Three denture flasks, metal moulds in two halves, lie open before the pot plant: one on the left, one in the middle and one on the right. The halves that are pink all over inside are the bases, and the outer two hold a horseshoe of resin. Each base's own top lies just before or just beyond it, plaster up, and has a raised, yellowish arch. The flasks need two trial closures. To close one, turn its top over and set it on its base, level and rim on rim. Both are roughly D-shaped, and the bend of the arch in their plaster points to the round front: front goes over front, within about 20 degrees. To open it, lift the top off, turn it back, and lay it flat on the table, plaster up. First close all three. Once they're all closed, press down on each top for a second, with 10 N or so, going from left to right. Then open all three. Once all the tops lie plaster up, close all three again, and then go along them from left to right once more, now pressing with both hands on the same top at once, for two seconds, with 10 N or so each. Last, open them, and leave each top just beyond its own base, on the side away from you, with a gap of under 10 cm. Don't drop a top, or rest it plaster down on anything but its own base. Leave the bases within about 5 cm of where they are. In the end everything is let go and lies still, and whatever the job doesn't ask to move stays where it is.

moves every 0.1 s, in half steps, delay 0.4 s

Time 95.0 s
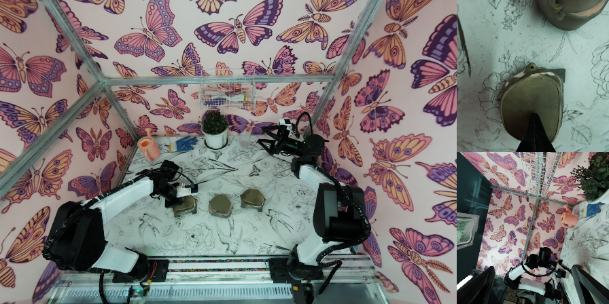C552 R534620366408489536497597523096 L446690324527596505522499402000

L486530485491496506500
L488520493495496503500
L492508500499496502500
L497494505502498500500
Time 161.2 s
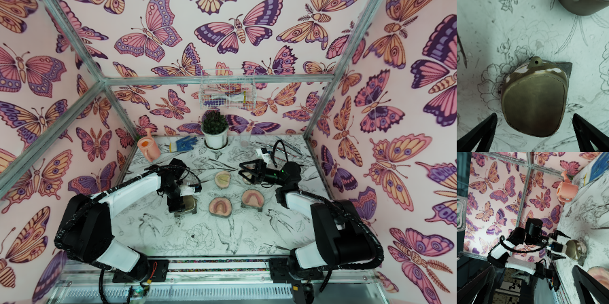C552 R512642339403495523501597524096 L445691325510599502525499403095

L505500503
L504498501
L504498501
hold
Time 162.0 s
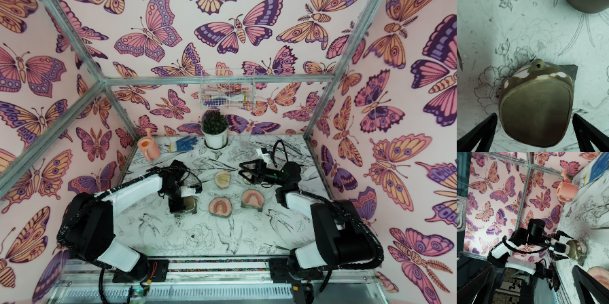C552 R512642339403495523501597524096 L445693325510599502525500403095

L500500500500500500478
L502500500
L502500500
R496504501 L503474503504500499490
R492506500498498499500 L504448509
R488508503496496499500 L505428511513506495490
R487508505 L504412516525510492490
R483512506496496499500 L505412519538518486490
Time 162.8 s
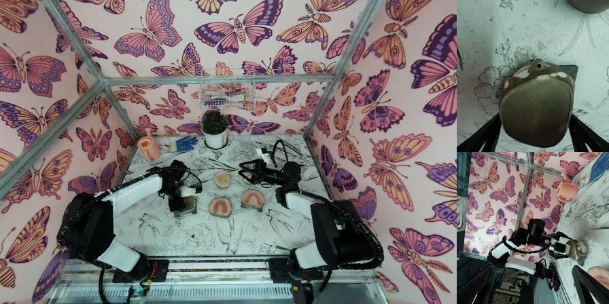C552 R512642339403495523501597524096 L445693325510599502526500403083

R480516503496494499500 L507414521547524482490
R479518505496496499500 L513426526551530481490
R477518506496496499500 L516438529551532481490
R473520507496496499500 L524442539555534480490
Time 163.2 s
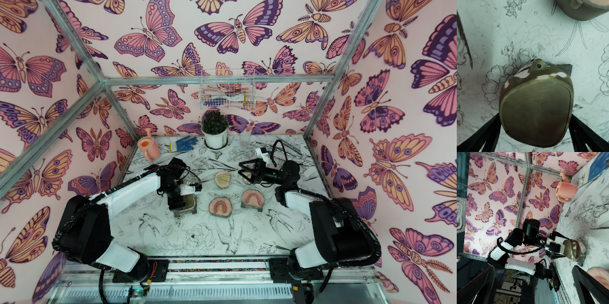C552 R512643341403496523501598522096 L445687326511599505525502403083

R469520510496496499500 L529438548559534479490
R468522512494496500500 L532434554560534477490
R466524513494496500500 L534430560562534476490
R466524513494496500500 L536430563566534475490
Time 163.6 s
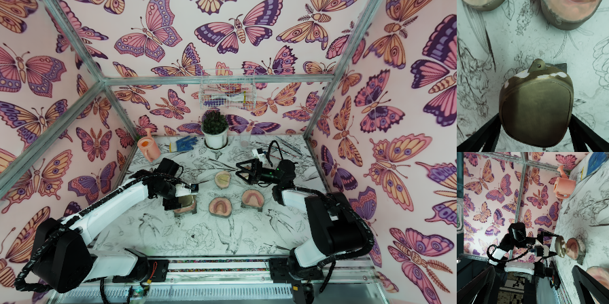C552 R508647342402497520501598518096 L446680326520595522512520403083

R466524511494496500500 L539428564566536475490
R466522511494496501500 L541426566568536475490
R463522509494496501500 L542420570569536472490
R463520509494496501500 L542418570573534471490
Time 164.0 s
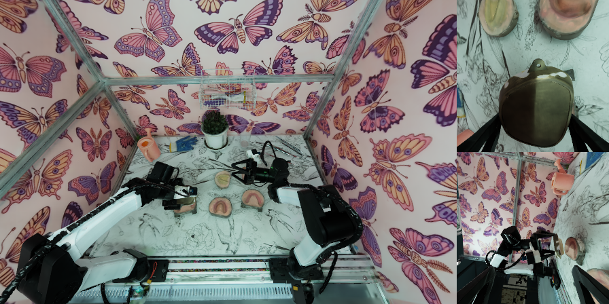C552 R504651344402498517501599514096 L449677328530589534502535406083

R463518507496496501500 L544414569575536471490
R462514505496496501500 L547410571575536471490
R462516505496496501500 L547404571577536470490
R459518502494496500500 L547406571579536470490
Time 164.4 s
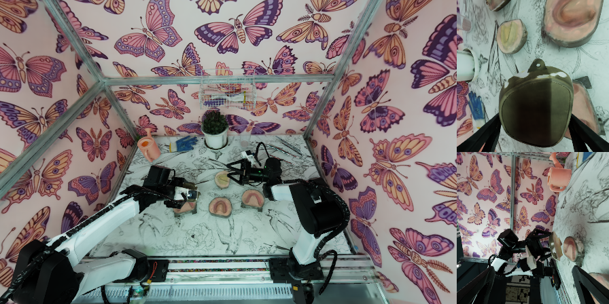C552 R499655346401500514501600509096 L452677332543580543493551414083

R459518502494496500500 L546412567578536472490
R458516498492496500500 L545414563578536472490
R460518498492496500500 L544406561580536472490
R464516495490498500500 L542400560583536471490
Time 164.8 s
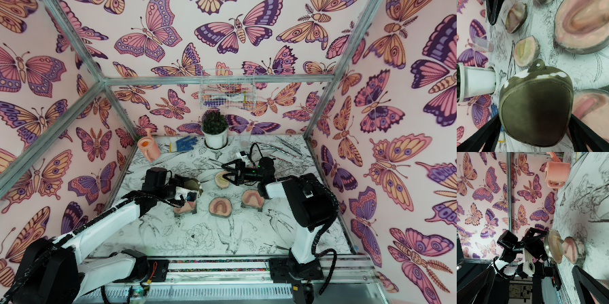C552 R493659347401500511501600506096 L457675337557565551487568427083

R467514492492498500500 L539396556583536471490
R478506493494498500500 L530396544572528476490
R480502495 L526396537570528476490
R484502494 L522398532571526478490
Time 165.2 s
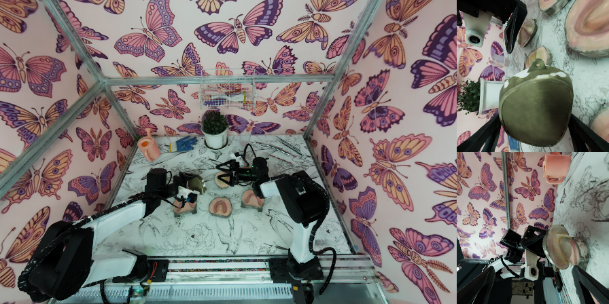C552 R487661347400501508501600503096 L462676342569550552486581443083

R482506492494500500500 L520408530567524479490
R481508490494500500500 L517414525569526479490
R481506490 L516410523573526478490
R483506490 L511410518569524481490
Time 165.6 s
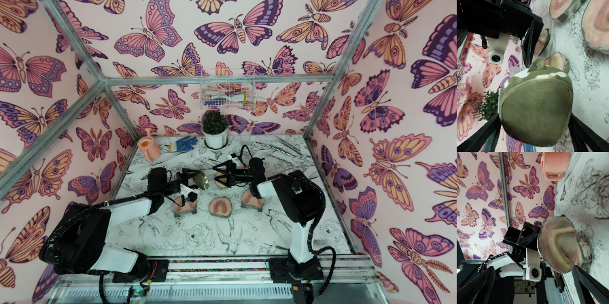C552 R484662346400501507501600501096 L466673347579533551488591460083

R483506490 L507408513565520482490
R488506493 L503402512558514485490
R492506494 L501408512550510487490
R495506495 L497416513543506491490
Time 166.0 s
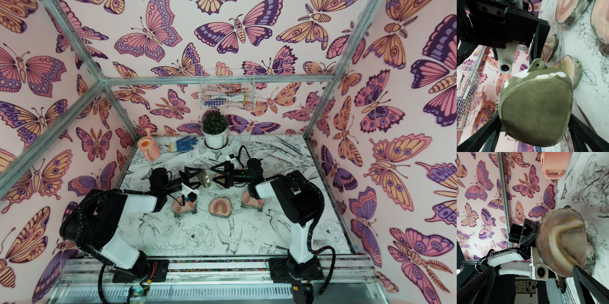C552 R482662345400501507501600500096 L468674350586520547492596474083

R495506495 L495424514537502493490
R495506495 L494432516533500494490
R495506495 L494434516532500494490
R497506495 L493440514530498495490
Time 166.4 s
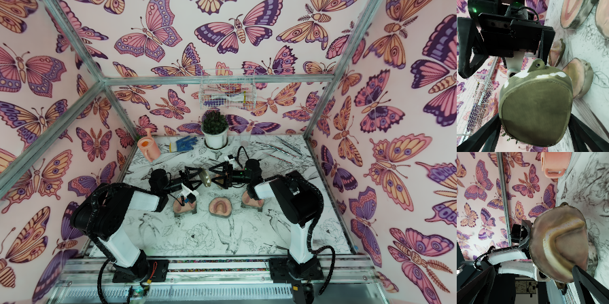C552 R481662344400501507501600499096 L470671350590510542496599485083

R499506496 L496450509524498496490
R500506498 L499464502518500498490
R500506498 L500474500512500497490
R501506498 L500480500508500498490
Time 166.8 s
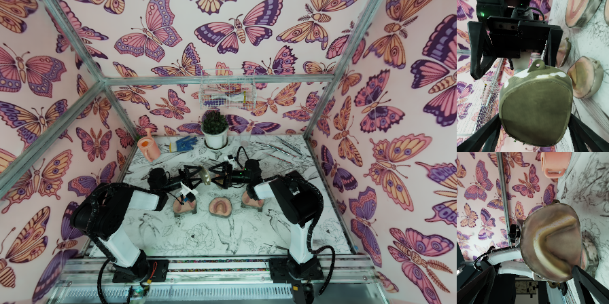C552 R480662344400501507501600499096 L469667351591506542497600492083

R501504498 L498486500
R501504498 L498492500
hold
L499504502
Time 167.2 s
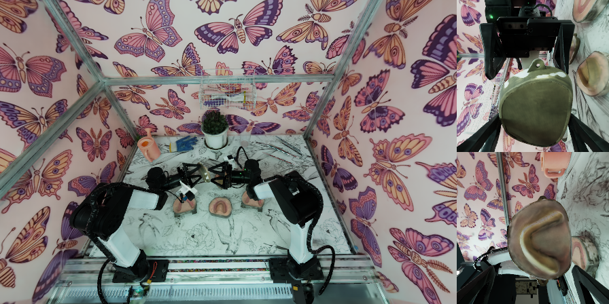C552 R480662344400501507501600499096 L469663351591502542498600499083

L499506502
L500506502
L500506502
L500506502
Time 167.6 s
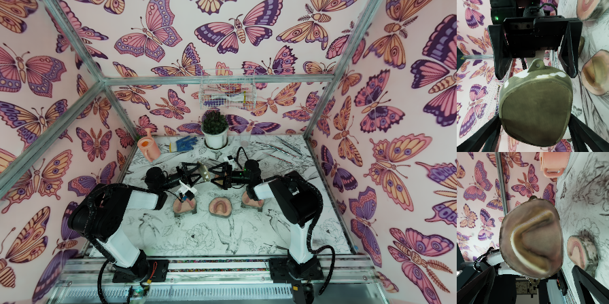C552 R480663344400502507501600498096 L469661351591500542499600501083

L500506502
L500506502
L500506502
L500506502
L500506502
L500506500
R492500494502500500500 L500504500
R484500487504500501500 L500504500
R477498489 L500504500
R472494497
R477490516
R479486530506504500500
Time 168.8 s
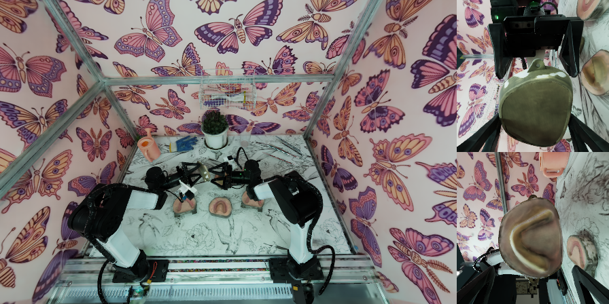C552 R480663343400502507502600498096 L469661351591501542499600501083

R481482540507504502500
R485484537506504500500
R489490532
R492492527
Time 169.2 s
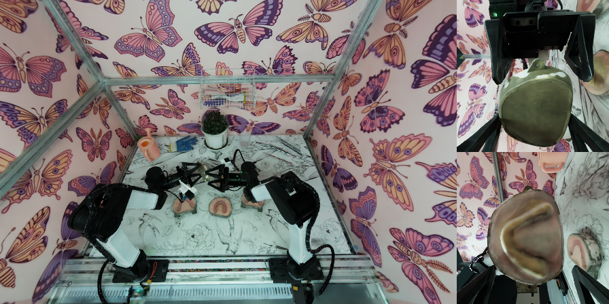C552 R476664342400502506502600497096 L469662351591501542499600501083

R492492527
R490492527
R490492527
R492492525
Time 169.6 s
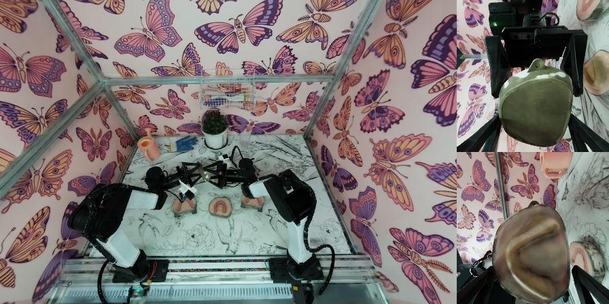C552 R474663346400501507501600499096 L469662351591501542499600501083

R494492518
R497492513
R499490513
R499490513
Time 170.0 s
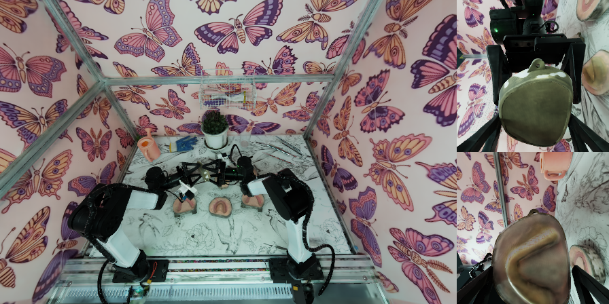C552 R473663348400502507501600498096 L469662351591501542499600500083

R499490511
R498490509
R500496506
R501498504
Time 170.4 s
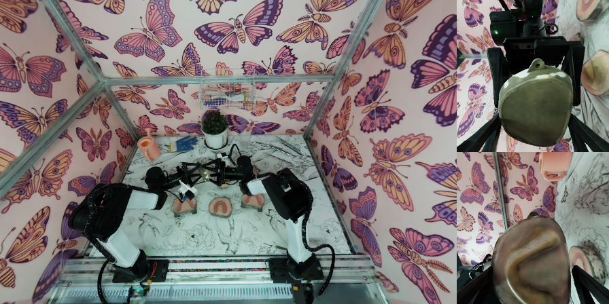C552 R472663349400502507502600498096 L469662351591501542499600500083

hold
hold
hold
R500498502500500500465
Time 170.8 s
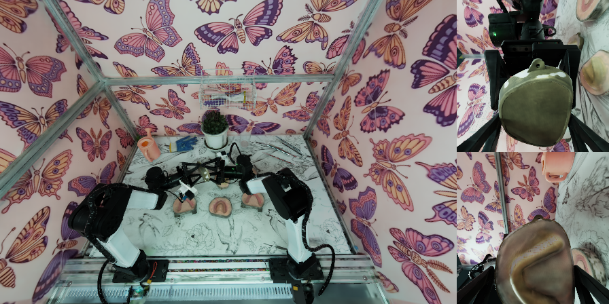C552 R472662350400502507502600500096 L469662351591501542499600500083

R500498502500500500465
R500498500500500502473
R500496500500500502473
R500498500500500502473
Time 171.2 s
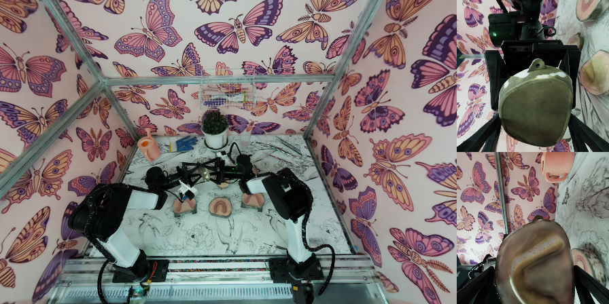C552 R472662350400502507502600500092 L469662351591501542499600500083

R500496500
R500498500
R500496500 L500502498500500500514
L500500498500500500514
R515496509501500498490 L483500490500500500512
R527490516505500495490 L468504479
R533492523514500482490 L455504476486496493500
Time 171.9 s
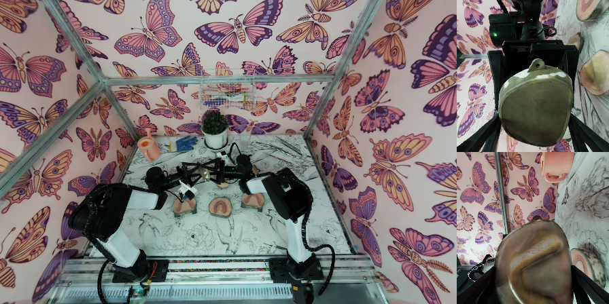C552 R472662350400502507502600500089 L469662352591501542499600500083

R529486524524498471490 L454500472473494484500
R506474515535492466490 L456500474461496477500
R488456503543488465490 L455504476454496472500
R475450500547488464490 L452502481449494469500
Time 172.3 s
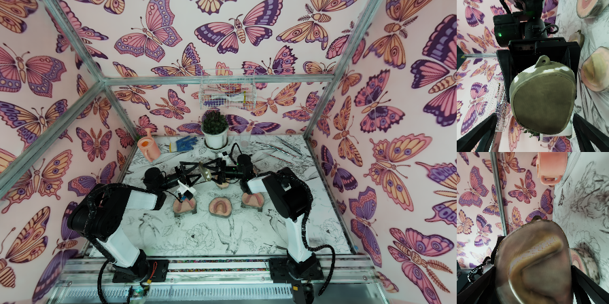C552 R474666352401505509505600497089 L466661351590500544499600502095

R468458498546488460490 L452500481449494468500
R461470491543488458490 L452496483449494468500
R458476490541490457490 L451496485448494466500
R458482490539490457490 L451498487446494466500
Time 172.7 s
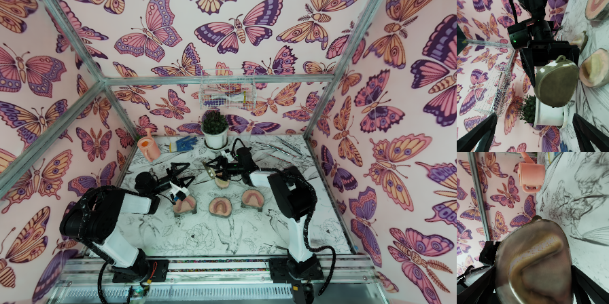C552 R477670358403524511524597503089 L458660349587496549510599489095

R459488494539492457490 L451502487446496464500
R458496498537492458490 L451502487446496464500
R459510500534492456490 L451504487445496462500
R461520500532494455490 L454502489445496462500
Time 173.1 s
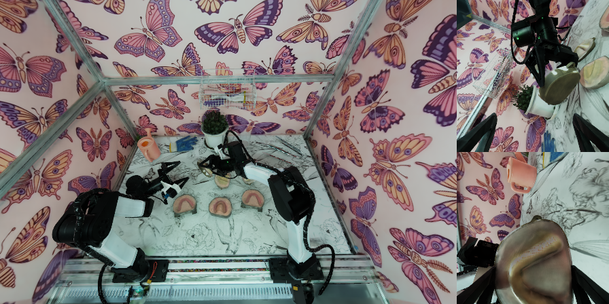C552 R471671359411543513545587519089 L450657349583493555526592472095

R460518498532494455490 L454502489447496462500
R463514499532494457490 L456504490447494462500
R461508501535494458490 L454506491445494460500
R466508504535496458490 L457508492445494460500
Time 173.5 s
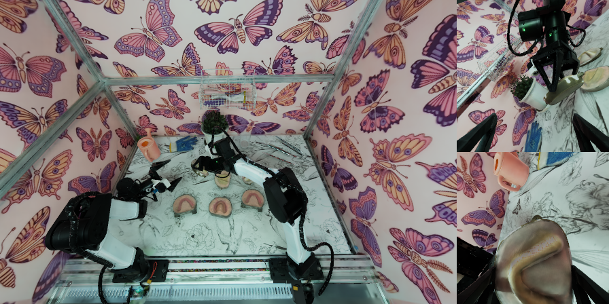C552 R464672360422559519562571532089 L441655349579491560543579456095

R468510504535496458490 L455510495444494458500
R472514505534496456490 L459512494442496457500
R476516504534496456490 L460514496444496456500
R483518504534496456490 L462512495444494456500
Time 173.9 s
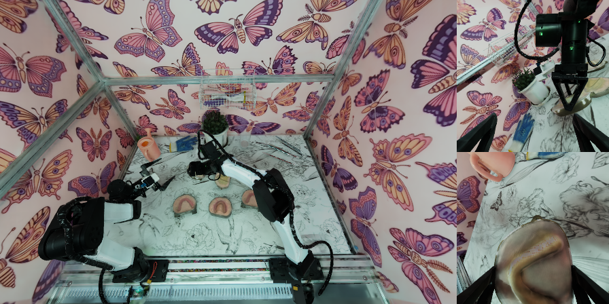C552 R458680360437573526576550542089 L433652349574489566557562446095

R489518505534498456490 L464510497446494456500
R496518507530498464490 L472510497450496459500
R500512508526498473490 L479512499458496465500
R502506508522498480490 L485516500464498470500
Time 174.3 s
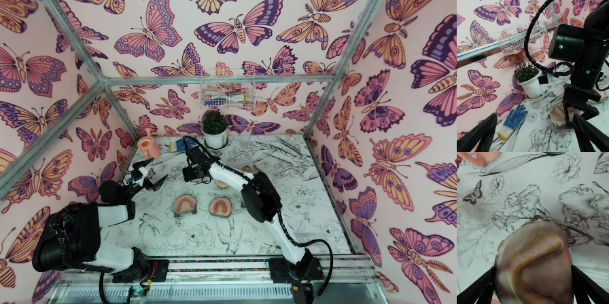C552 R453687360454581535583526549089 L425650349569489572569539439095

R500494510517500487490 L489514499472498478500
R496490509515500492490 L492512500477498483500
R491488506512498497490 L494510500481498488500
R488486503511498501490 L496510499483498490500
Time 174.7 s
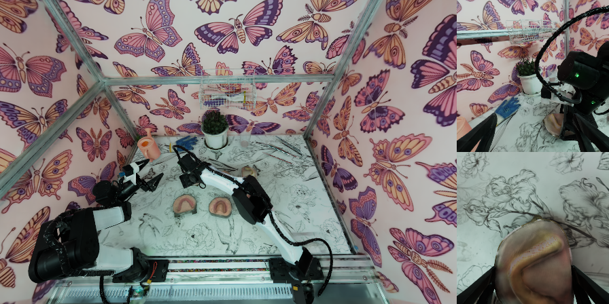C552 R452695360469585543585505552089 L421649348565491575576515436095

R488490501509498502490 L496510499485498491500
R488496501509498502490 L494510500485498491500
R489502499508498500490 L494512501487498491500
R491500498506498500490 L494510501488498493500
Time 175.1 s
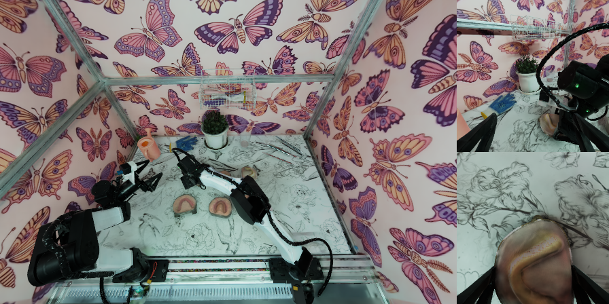C552 R453698361473585546586499551089 L420650348564492576577505436095

R495500495506498499490 L494510501490498494500
R496498493 L494510501491498496500
R496500493 L494508501493498498500
R498498490 L496504501
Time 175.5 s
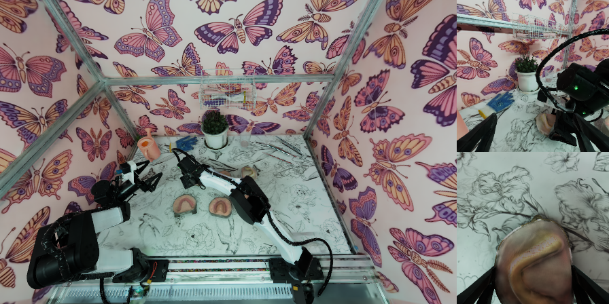C552 R452698362472583547586500551089 L420650348564493576577500436095

R498498490
R498498490
R498498490
R500498492
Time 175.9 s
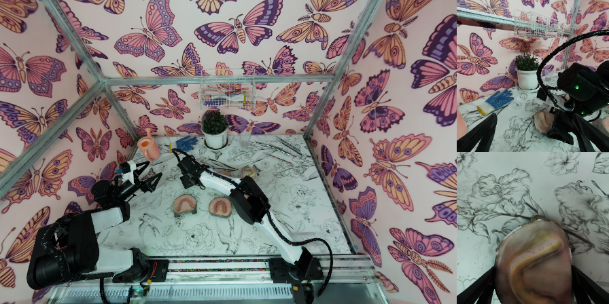C552 R452698362472583548586499551089 L420651348564494577577496436095

R500498492
R500498492
R500498492
R502498493
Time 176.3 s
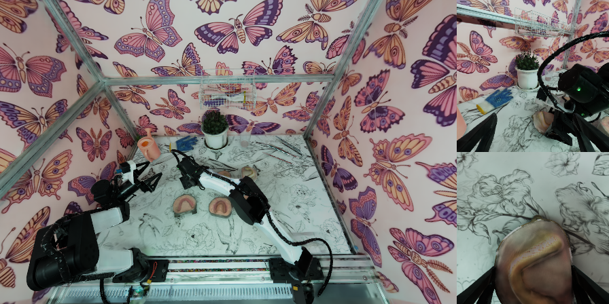C552 R452698362472582550586498551089 L420651348563495577577495436095

R502498493
R502498493
R503498495
R503498495
R503498497
R503498497
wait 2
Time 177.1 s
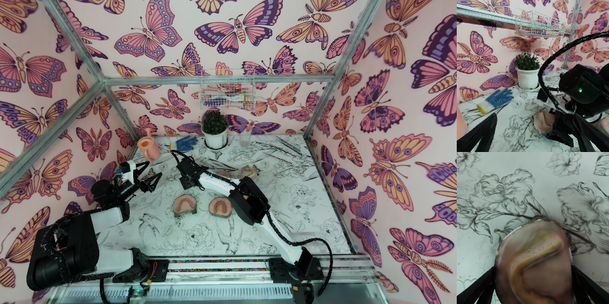C552 R451698361472582550585498552089 L420651348563495577577496437095

hold
hold
hold
hold
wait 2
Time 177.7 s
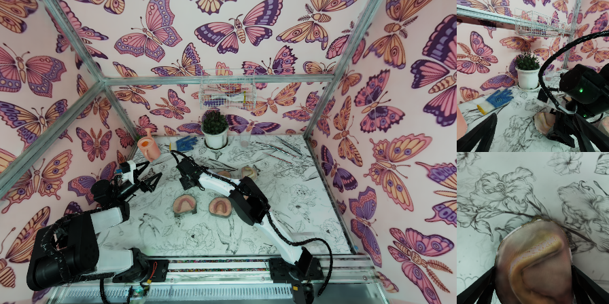C552 R452698361472582549585497552089 L420651348563495577577496437095

R500498502500500500514
R500498502500500500508
R500494502500500500507
R497486505
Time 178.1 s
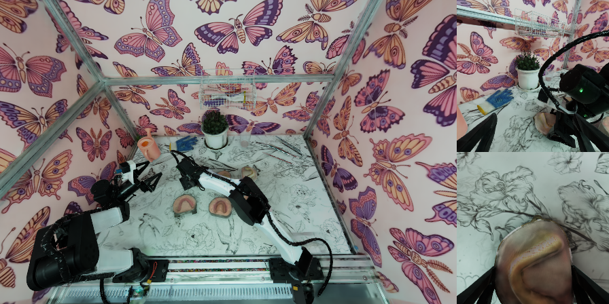C552 R452698361472583549585498552089 L420651348563495577577496437095

R494466508 L506500499495504495500
R492448510 L512500499489508490500
R507424513501506506500 L516500498484510485500
R524408515500512506500 L522502497479512483500
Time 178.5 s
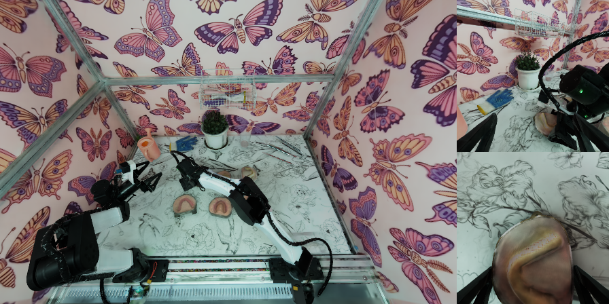C552 R453699360474584548585497552095 L420651348563495577577496437095

R531416515497512505500 L521506495480512484500
R549434515495516503500 L525506494478514485500
R570458515492520502500 L527508493477514483500
R585478512489522499500 L529508493477514483500
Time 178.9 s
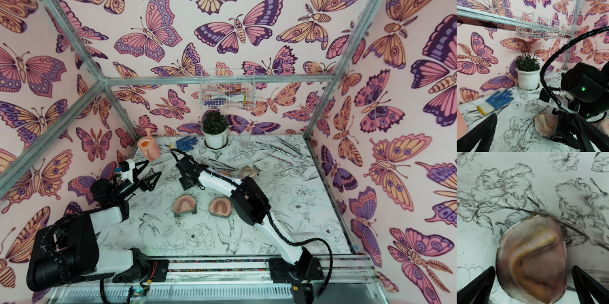C552 R454694359475585547585496553095 L419650349563495577577494437095

R593490510489522499500 L529510493477516483500
R591494508489522499500 L529508493477516483500
R586498507490520500500 L529506493477514483500
R584498508490520500500 L531506492477516483500
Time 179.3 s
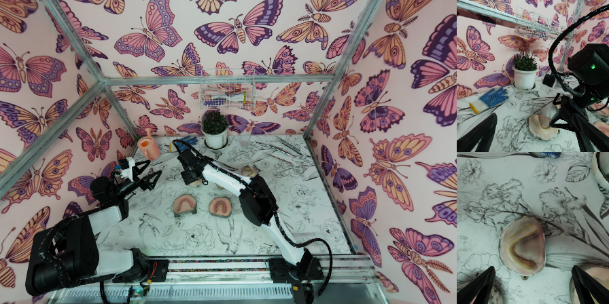C552 R461683359477586546588498548095 L421649349565496576575486435095

R586500507490520502500 L531506492477516483500
R584500508490520502500 L529504493480514484500
R586504507490520500500 L529506493477514483500
R585504510492520500500 L531506490477516483500
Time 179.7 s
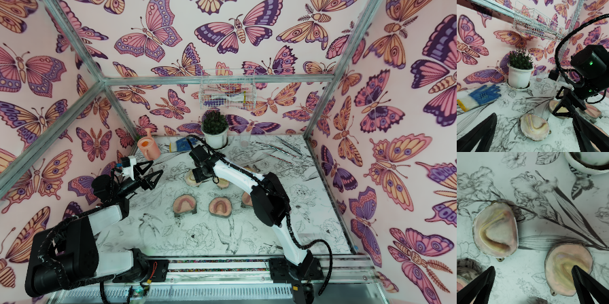C552 R475681359483589543592498540095 L423649349568497574571476434095

R584508506492520500500 L529504491480516484500
R586512505490520500500 L529502491480516484500
R588514505490520500500 L529504491480516484500
R584516506490520500500 L529504491480514484500
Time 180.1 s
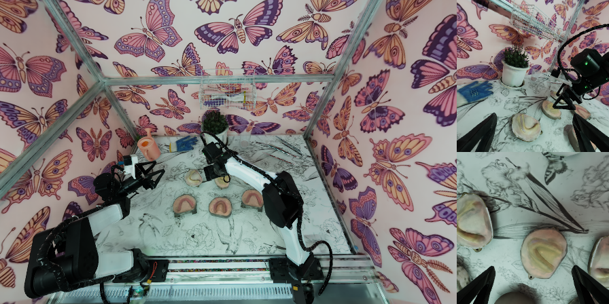C552 R489680359487591539595499532095 L426649349570498571567467433095

R586520505489520499500 L527504491480514484500
R585522503489518499500 L525504492480514484500
R583524502489518499500 L523504492480514486500
R575528502491516498500 L521506493483514488500
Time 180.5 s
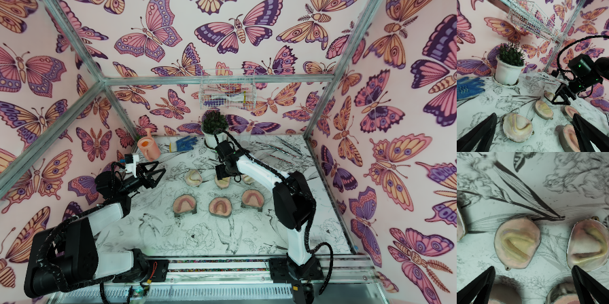C552 R504681358492593536597500523095 L428648348573498568562459433095

R561528505492512500500 L521508493483512490500
R549528504494510500500 L518510491485512491500
R539524507496508499500 L517510494485512491500
R533520508498506500500 L515510494488510493500
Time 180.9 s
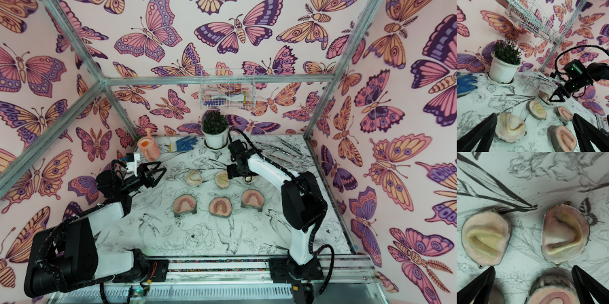C552 R517683358496595531599500513095 L430647348575498566558452434095

R521514511 L515510494488510493500
R516514513500504502500 L515512494488510495500
R512516514500506500500 L515512494490510494500
R511520512 L511512495490508494500
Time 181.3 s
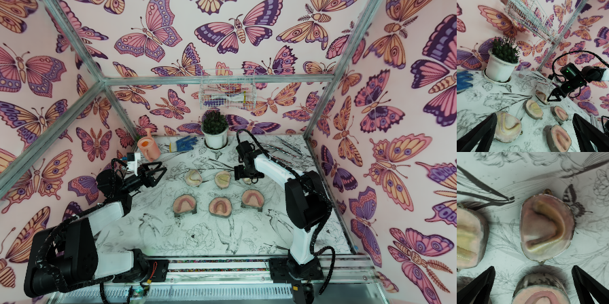C552 R525687357499597526600499508095 L431647348576499565555449434095

R513526511500506500500 L505510497493506496500
R515530511498508500500 L504506499495504497500
R514528513498508500500
R510524514500506500500
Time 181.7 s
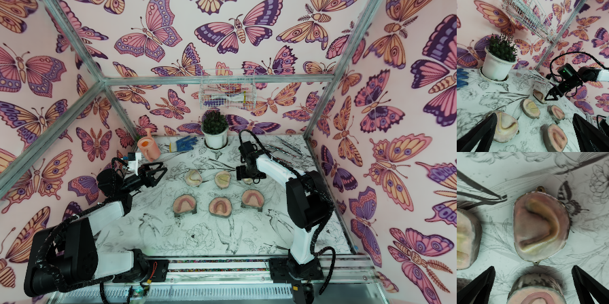C552 R527687357499597526600499507095 L432647348578499563552446434095

R507524511
R506524509
R506522509
R505520511
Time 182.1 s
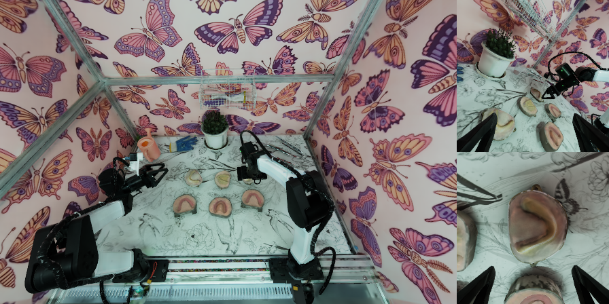C552 R529689357500597525600499506095 L433648347579499561550443435095

R505520511
R506520509
R505520505
R502518501
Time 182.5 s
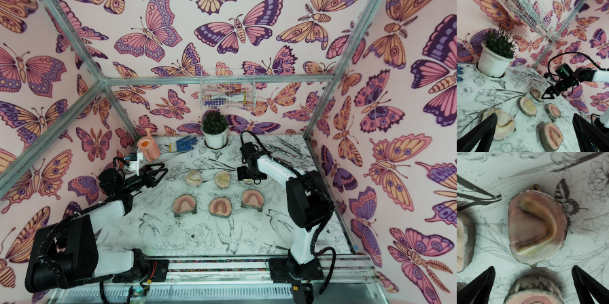C552 R529689357499597526600499506095 L433648347579499561550443435095

R502510500
hold
hold
hold
